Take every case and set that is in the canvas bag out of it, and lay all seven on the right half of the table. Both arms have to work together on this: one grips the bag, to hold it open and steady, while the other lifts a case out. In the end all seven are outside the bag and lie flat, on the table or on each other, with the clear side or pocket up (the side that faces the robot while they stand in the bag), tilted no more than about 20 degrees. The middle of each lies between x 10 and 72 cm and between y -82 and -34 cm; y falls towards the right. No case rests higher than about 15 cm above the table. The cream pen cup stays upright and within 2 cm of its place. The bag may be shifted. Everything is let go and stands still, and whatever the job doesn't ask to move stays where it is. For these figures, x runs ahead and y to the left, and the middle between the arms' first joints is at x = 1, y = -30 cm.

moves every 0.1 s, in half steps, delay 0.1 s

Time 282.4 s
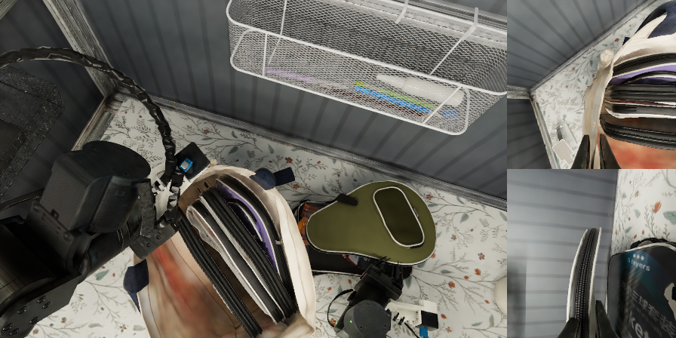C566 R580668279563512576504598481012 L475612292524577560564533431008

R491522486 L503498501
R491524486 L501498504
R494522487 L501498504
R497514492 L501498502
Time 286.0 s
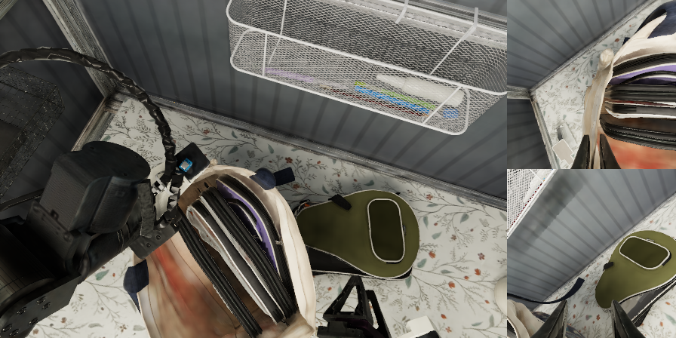C566 R545629261528527592570560461041 L475612292524577560564533431008

R431444490484454459500 L501496504
R432446487484454459500 L503498501
R431448483486454458500 L503496501
R431450483486454458500 L503498501
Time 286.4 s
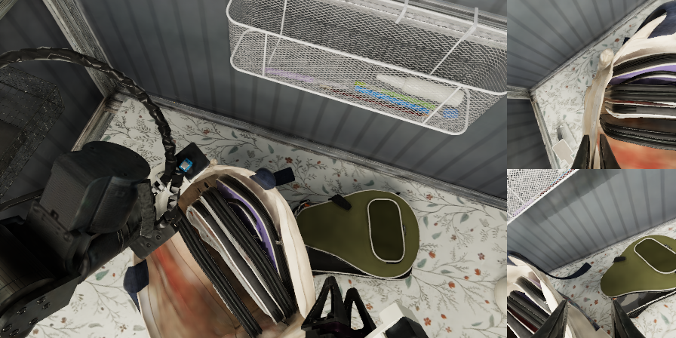C566 R536623260516530594585545472041 L475612292524577560564533431008

R430452481486454458500 L501498504
R432452481486454460500 L501498504
R432458481486454460500 L503498501
R433466483486454458500 L503498501
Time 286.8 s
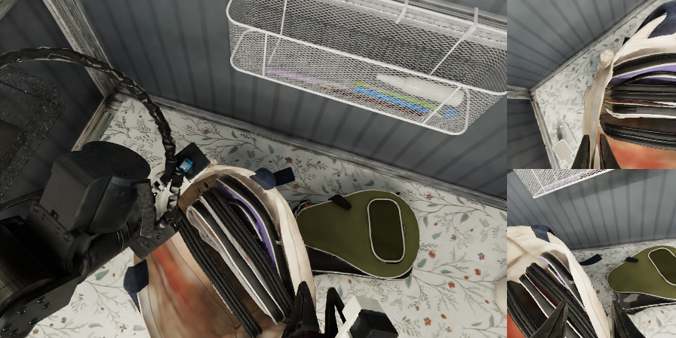C566 R525615258500534594597524491041 L475612292524577560564533431008

R431476483485454456500 L501498502
R430486486483454457500 L501498504
R429490484483454457500 L503498501
R431492483485452456500 L503498501
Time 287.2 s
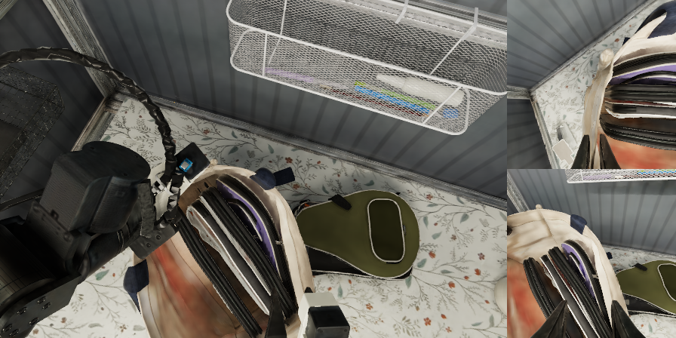C566 R514610257488540591599505511041 L475612292524577560564533431008

R432494481486452458500 L501498504
R433500483486452458500 L501498504
R431506483486452458500 L503498501
R429528490486454460500 L503498501
